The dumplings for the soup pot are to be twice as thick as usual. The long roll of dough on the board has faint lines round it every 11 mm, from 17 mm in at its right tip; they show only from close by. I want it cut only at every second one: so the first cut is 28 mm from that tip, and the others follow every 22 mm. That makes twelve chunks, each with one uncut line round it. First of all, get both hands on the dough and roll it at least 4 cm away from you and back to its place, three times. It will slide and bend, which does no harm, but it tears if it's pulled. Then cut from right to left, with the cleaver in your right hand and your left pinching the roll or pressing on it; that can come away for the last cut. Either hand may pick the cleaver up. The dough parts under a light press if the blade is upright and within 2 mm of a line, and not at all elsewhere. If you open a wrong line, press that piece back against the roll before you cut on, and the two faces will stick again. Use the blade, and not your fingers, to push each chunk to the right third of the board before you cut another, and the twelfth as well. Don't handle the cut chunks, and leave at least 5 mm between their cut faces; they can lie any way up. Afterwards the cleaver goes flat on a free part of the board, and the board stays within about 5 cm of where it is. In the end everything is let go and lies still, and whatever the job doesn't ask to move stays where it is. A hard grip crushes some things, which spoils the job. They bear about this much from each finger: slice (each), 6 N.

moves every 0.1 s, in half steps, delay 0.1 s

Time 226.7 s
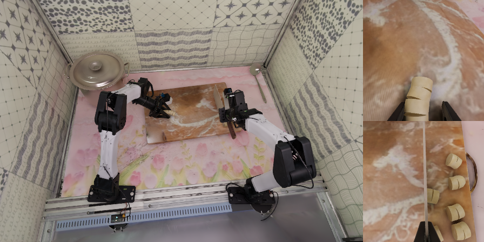C559 R557708388489579561598499519003 L491725395582555484488489401040

R498494504 L517498512513504492500
R498494504 L515498512511504493500
R498494504 L515498512511504493500
R498494504 L515498512511504493500
R500496504 L515498512511504493500
R500496504 L515498512511504493500
R500496504 L515498510511504493500
R498496504 L515498510511504493500
R500496504 L515498510511502493500
R500496504 L515498512511502493500
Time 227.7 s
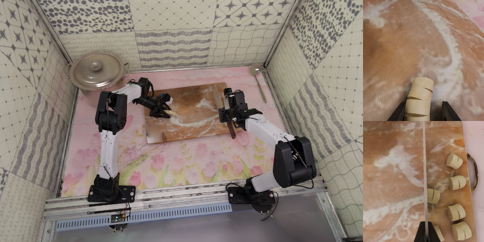C559 R556708388489578561598499519003 L491725395582555484487489401040

R500496504 L515498510511502493500
R498496502 L513498510511502493500
L513498510511502493500
L513498510511502493500
L513498510511502493500
L513496512509500493500
L513492512509498493500
L513494512509498493495
L513494512511498493495
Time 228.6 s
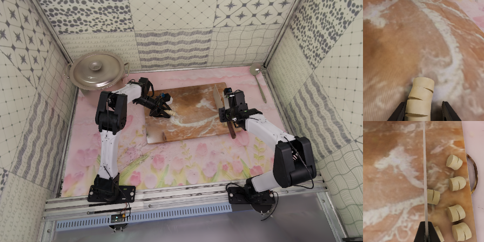C559 R556708388489578561598499519003 L491725395582555484488489401039

L513494512511500493495
L513494512513500494495
L513496512513500494495
L513496512515502494495
